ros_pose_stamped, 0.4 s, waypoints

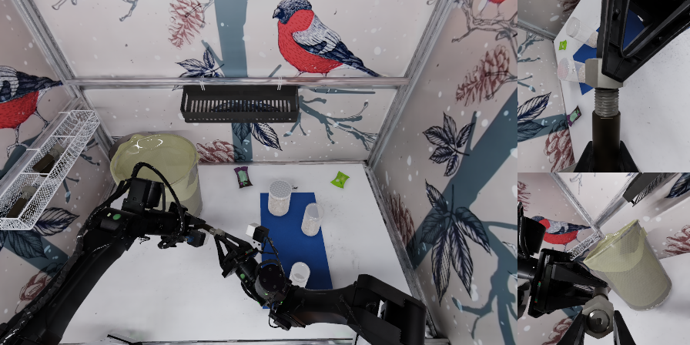R 254 63 256, 74 66 15, 58 -51 -64, 26. L 295 130 249, 33 -65 -68, -72 29 -63, 21. Camera -83 -33 894, 67 0 -75, 0 -100 0
right_pose: {position: {x: 0.2542, y: 0.0635, z: 0.2565}, orientation: {x: -0.651, y: -0.007, z: -0.574, w: 0.497}}
right_gripper: {position: 0.0261}
left_pose: {position: {x: 0.2950, y: 0.1296, z: 0.2491}, orientation: {x: 0.442, y: -0.803, z: 0.400, w: 0.013}}
left_gripper: {position: 0.0213}

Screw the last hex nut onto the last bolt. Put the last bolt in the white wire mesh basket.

right_pose: {position: {x: 0.2539, y: 0.0649, z: 0.2577}, orientation: {x: -0.696, y: 0.308, z: -0.354, w: 0.543}}
right_gripper: {position: 0.0000}
left_pose: {position: {x: 0.2955, y: 0.1270, z: 0.2472}, orientation: {x: 0.446, y: -0.802, z: 0.396, w: 0.019}}
left_gripper: {position: 0.0000}
